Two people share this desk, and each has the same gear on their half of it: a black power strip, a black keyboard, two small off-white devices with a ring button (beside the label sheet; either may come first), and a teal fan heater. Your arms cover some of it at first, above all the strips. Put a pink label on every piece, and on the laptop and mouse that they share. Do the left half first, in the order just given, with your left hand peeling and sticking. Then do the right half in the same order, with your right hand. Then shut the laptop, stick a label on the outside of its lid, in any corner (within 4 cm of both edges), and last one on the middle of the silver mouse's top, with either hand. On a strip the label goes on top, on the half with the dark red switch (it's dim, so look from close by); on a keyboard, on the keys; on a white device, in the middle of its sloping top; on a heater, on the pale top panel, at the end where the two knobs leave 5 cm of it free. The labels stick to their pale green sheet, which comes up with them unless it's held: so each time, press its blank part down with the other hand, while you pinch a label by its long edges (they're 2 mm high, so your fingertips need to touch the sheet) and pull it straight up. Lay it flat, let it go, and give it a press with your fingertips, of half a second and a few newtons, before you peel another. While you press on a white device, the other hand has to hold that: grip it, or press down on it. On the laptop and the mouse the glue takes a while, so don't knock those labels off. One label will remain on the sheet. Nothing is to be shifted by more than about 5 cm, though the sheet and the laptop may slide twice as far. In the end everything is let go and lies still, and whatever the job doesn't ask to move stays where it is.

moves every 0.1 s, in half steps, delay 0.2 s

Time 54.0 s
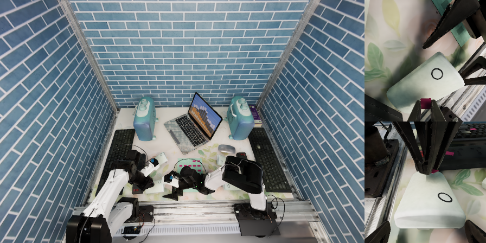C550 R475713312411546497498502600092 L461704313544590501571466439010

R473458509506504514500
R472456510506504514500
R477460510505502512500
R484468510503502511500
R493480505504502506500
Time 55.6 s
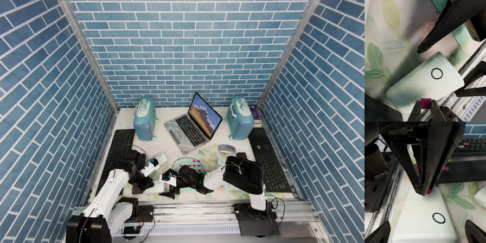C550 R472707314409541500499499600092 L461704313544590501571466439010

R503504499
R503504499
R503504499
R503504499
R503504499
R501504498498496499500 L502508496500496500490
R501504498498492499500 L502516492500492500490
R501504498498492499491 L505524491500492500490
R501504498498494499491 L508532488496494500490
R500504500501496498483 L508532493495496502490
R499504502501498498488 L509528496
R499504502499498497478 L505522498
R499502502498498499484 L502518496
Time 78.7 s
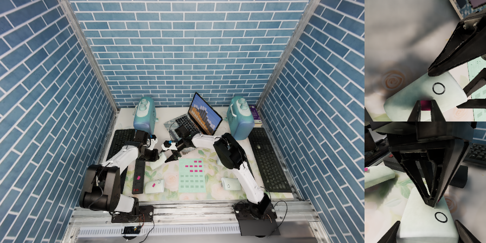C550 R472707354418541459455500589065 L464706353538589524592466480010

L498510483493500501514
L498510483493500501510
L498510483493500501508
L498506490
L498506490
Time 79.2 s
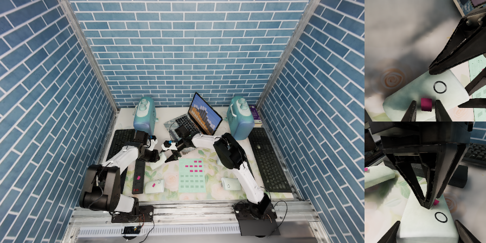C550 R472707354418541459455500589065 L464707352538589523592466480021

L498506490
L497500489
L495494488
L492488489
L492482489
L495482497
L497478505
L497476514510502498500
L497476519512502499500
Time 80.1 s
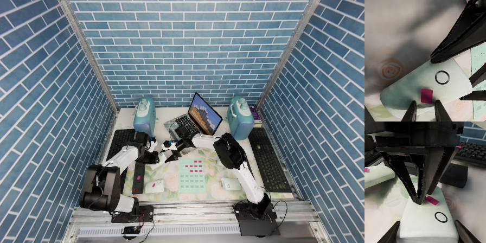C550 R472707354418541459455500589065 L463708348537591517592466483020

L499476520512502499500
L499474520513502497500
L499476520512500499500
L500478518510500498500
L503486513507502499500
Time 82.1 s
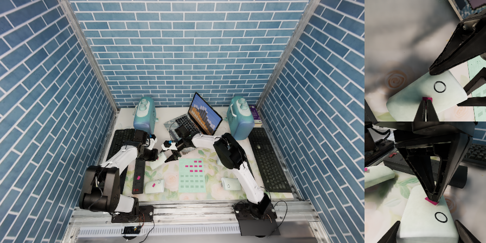C550 R472707354418541459455499589065 L463705353538589525592467479000

L505524487491498500500
L505524487491498500500
L505522487491498500500
L503522486491500500500
L503522486491500500500
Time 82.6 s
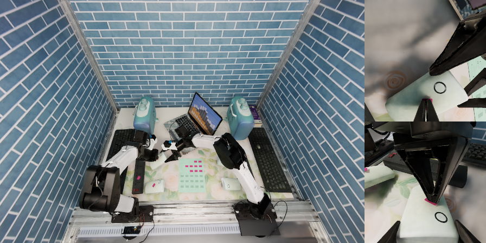C550 R472707354418541459455500589065 L463706353538589525592466479000

L503522486491500500500
L503522486491500500500
L503522486493502501500
L503522486493502501500
L503520486493502501500
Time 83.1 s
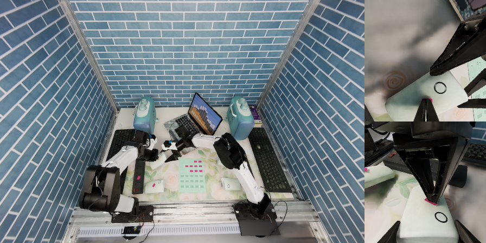C550 R472707354418541459455500589065 L463706353538589526592466480000

L503520486493502501500
L503522486493502501500
L498504490496500500500
L495486497500500500500
L488470494
L481454488
L486456488
L488460496
R504502505500502500528 L496470500
R504502505500502500528 L496476503
R504502505500502500519 L497474505505502498500
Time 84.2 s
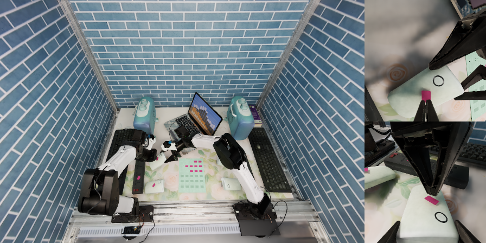C550 R472707353418541459454499589074 L462703351538590523592466482000

R504502505 L496474507507502499500
R503502504 L498476508507502499500
L499484506
L499494502
hold
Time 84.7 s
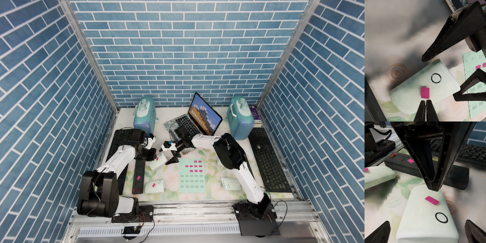C550 R472707353418540458454499589092 L461700352538589525592466480000

R512498508
R521496515
R539494525
R555490533
R561486525505506489500
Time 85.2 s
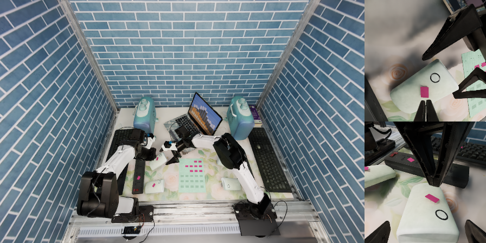C550 R474708355418541459455499589092 L461700351538589525592466480000

R562482514513510480500
R561478491520516470500
R559474481529520465500
R558480474534522461500
R555490472534524459500
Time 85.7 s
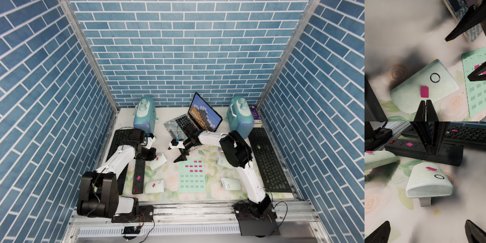C550 R486708357420550465461502592092 L461700351538589525592466480000

R550500472534526457460
R552506473534530457460
R550504476534532457460
R552502477535532457460
R552498482534534459460 L507486490504512502500
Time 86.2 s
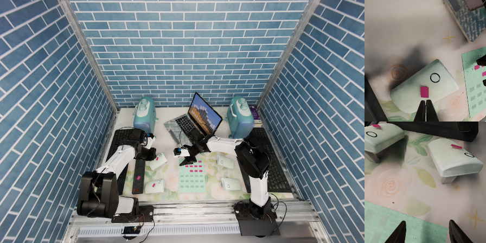C550 R498708345435575486472494596044 L461700351538589525592466480000

R555500481534534459475 L515472479508526502500
R557500480535534457493 L534464464512540504500
R561502477534536457500 L552464455513548505500
R566504477534536457500 L567472449513554505500
R570504478534538457500 L569482448512554506500
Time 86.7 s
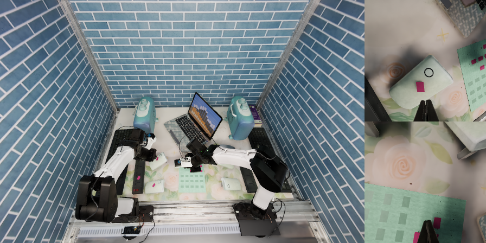C550 R506709336454589508483482597000 L464696348540588525589469466000

R572506478534538455500 L568490452512552506525
R569506479534538455500 L568496454512552506525
R565508484532534460500 L568506463513550509518
R562510489532532465500 L568514472513550509500
R554514501527530469500 L569524488515550510500
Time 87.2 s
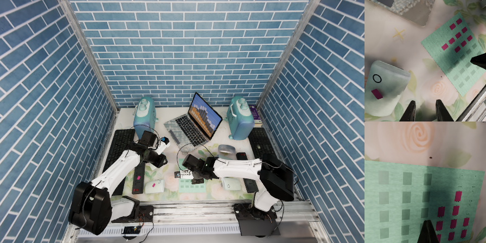C550 R515712327480594528491470595000 L480693339546587517572475435024

R542518506525526473500 L568532503518548509500
R529516513520518479500 L569536520520550508500
R521510515516512486500 L569534531523550507500
R512500515513508493500 L569536540524552506500
R509500514512506495500 L567540541525552504500
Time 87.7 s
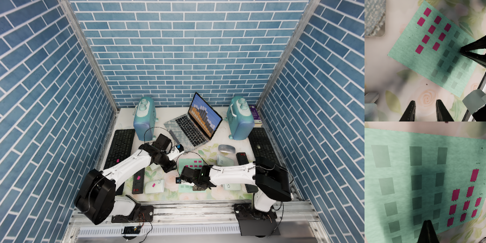C550 R520716325496593537497463593000 L493699337546589507548482414024

R507504513510504494500 L563546539525554504500
R508508511510504494500 L560548537522554505500
R508508511510502494500 L544532527519540503500
R508508511509502496500 L538530522517536502500
R506510510509502496500 L532530516515534501500
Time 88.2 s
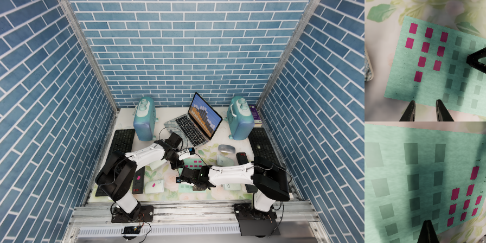C550 R521717325497592538498462592000 L504708344545589502521492402024

R505508512509502496500 L529528513513528502500
R505512512509502496500 L521532506510526503500
R506516510509502496500 L517532502509524505500
R506512510510502494500 L514524503507518504500
R510512507506502492500 L511528501505514503500
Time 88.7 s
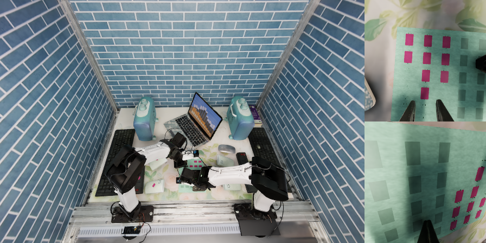C550 R521719325497592538498462592000 L507712346545589501506499400024

R513512502502500492500 L506526501504508502500
R513514500502500492500 L506526501501506503500
R513514500502500492500 L503532495
R513514500502500492500 L501536494
R513514500502500492500 L501536494
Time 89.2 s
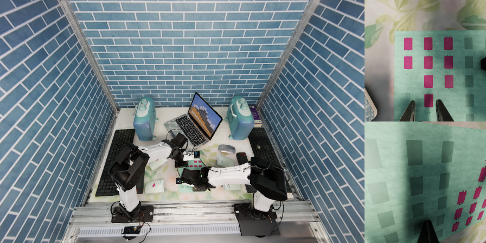C550 R521719325497592539498461592000 L509715347545589502501501400024

R513514500502500492500 L500536491
R513514500502500492500 L497532489
R513514500500500491500 L496528487
R513514500500500491500 L494526486497502505500
R512514499500500491500 L495526484497502505500
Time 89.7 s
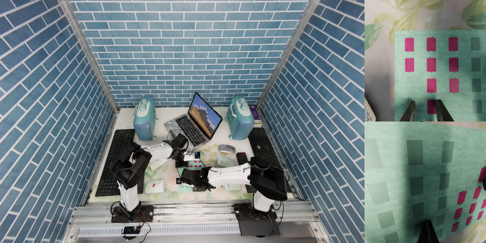C550 R521719325497592539498461592000 L509716348546589502501502400024

R513514500500500491500 L493526483495502504500
R513514500499502493500 L494522486495502504500
R513514500499502493500 L497514492
R512514499499502493500 L498510495
R512514499499500493500 L498510495
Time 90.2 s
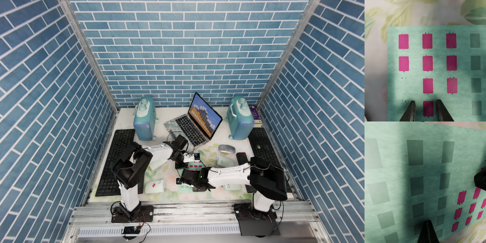C550 R521719325497592540498460592000 L509718347545589501501501400024

R512514499499502493500 L496510494
R513514500499502493500 L496510495
R512514499499502493500 L496508495
R513514500499502493500 L496508494
R513514500499502493500 L496508495
R513514500499502493500 L496508495
R512514499499502493500 L496508495
R512514499499502493500 L496508495
R509520491494500495500 L496510495498500504495
R506528483488498496500 L496510495498500504495
R510532480487498495500 L496510495498500504490
R511536479487498495500 L493510496498500504493
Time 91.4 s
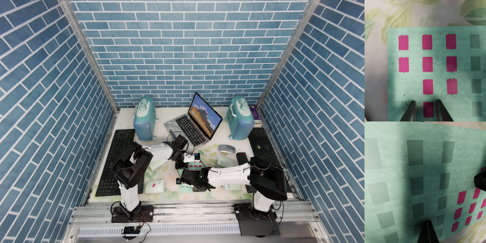C550 R521719325497592540498460592000 L509718347546589501500502400020

R513540475485498494500 L493510496497500505482
R515544472481498493500 L493510496497498505485
R516546470481498493500 L498502504497498505490
R516548470480498492500 L504492509497498505491
R516548470480498492500 L507484513499498506491
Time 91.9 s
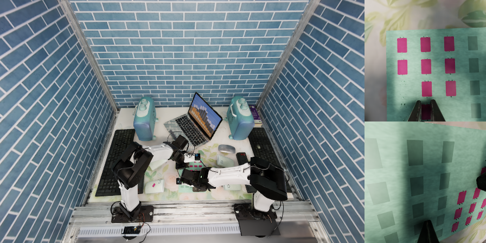C550 R521720325497592540498460592000 L510718346546589501499501400009

R516548470480498492500 L511476514
R516548470480498492500 L507460513
R516548470480498492500 L503444511
R516548470480498492500 L503428508
R516548468480498492500 L503412508503498495491
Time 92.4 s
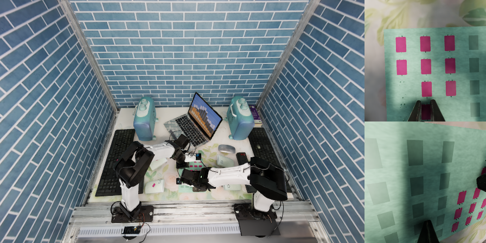C550 R521720325497592540498460592000 L510718346542591498499499400009

R516548468480498492500 L496394516506490492491
R516548470480498492500 L489382526510482489491
R513540475483498494500 L472380533511472488491
R510532480487498495500 L457386541508466488491
R507522486491500495500 L445394546507462490491
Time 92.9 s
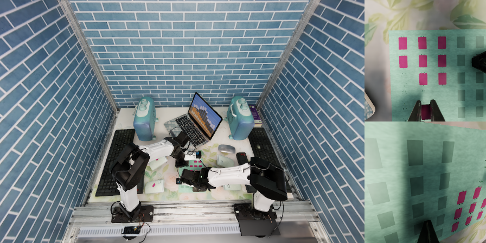C550 R521720325497592540498460592000 L508709346541591499502498400009

R505514494495500497500 L440398546507462490491
R505514494 L441400541507462490491
R505514494 L441398541509462491491
R504514493 L440398543509462491491
R504514493 L440398543510462489491
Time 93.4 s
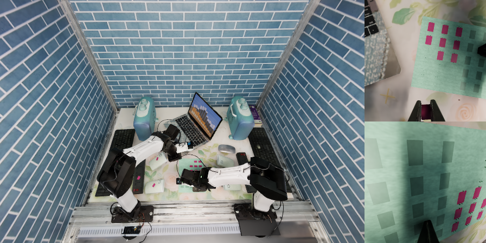C550 R521719325497592540498460592000 L495699353540591508523499403009

R504514493 L436400541509462491491
R504514493 L435400539511462492491
R504514493 L436398537511462492491
R504514493 L434398536512464490491
R504514493 L434398536512464490491
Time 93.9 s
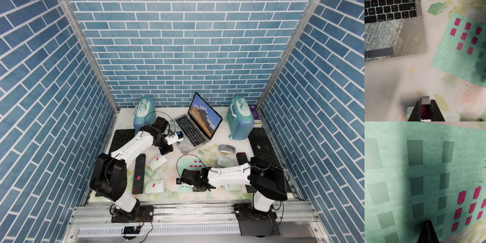C550 R521719325497592540498460592000 L483689360538591518543499410009

R505514494 L433400535511464492491
R505514494 L434400531513464493491
R504514493 L433400529513462493491
R505514491 L432400528513462493491
R505514491 L432398528513462493491
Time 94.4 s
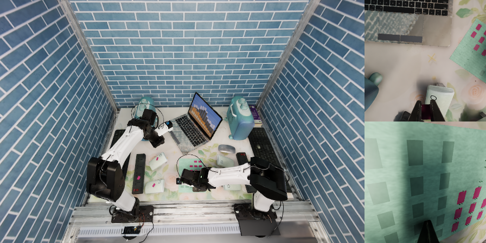C550 R521719325497592540498460592000 L471681366535590525559500419009

R504514493 L431398530513462493491
R505514494 L432404528510462494491
R505514494 L430412527507462495491
R504514493 L430420527507462495491
R504514493 L433426531505462494491
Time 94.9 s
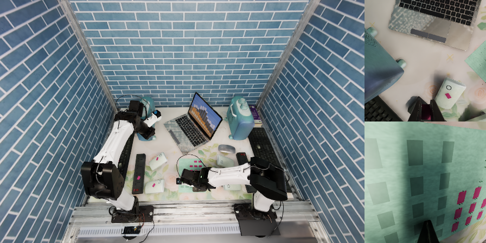C550 R521719325497592540498460592000 L458668373529589535575502434009

R504514493 L433428533507462495491
R504514493 L440430546507462495491
R504514493 L444436552507462495491
R504514493 L453446561507462495491
R504514493 L459456567506462496491
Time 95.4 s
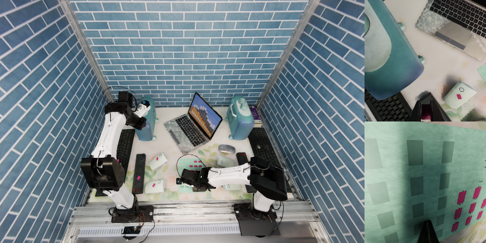C550 R521719325497592540498460592000 L447661382522588541587501451009

R504514493 L469464565508462497491
R504514493 L477468562509464496491
R504514493 L482466547511468497491
R504514493 L487462543513472497491
R504514493 L491458536513476497491
